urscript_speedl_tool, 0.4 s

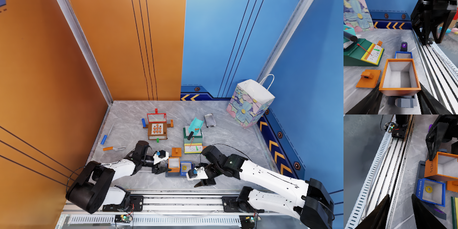R 114 761 209, -62 77 -15, -24 0 97, 43. L -18 788 305, 93 37 1, 2 -3 -100, 62. Camera 879, 0 76 64, 100 0 0

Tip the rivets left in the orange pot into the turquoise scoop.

speedl(in_tool([0.002, 0.000, 0.000, 0.00, 0.01, 0.00]), a=5) # right
rq_move(134) # right
speedl(in_tool([0.000, -0.001, -0.001, -0.01, 0.00, 0.00]), a=5) # left
rq_move(198) # left
